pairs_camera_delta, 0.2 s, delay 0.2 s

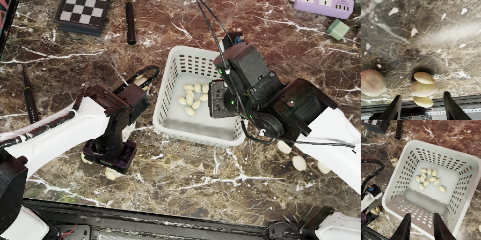R 78 -54 725, -29 -18 94, 96 -10 27, 29. L -161 108 849, -10 55 83, 93 34 -12, 54. Camera 883, -1 -33 -94

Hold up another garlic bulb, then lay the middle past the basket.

R: position x=+0 y=+0 z=+0 rotation rx=-0.1 ry=+0.1 rz=+0.1 grip=+1 | L: position x=-1 y=+11 z=+20 rotation rx=-0.3 ry=+0.6 rz=-0.2 grip=+1
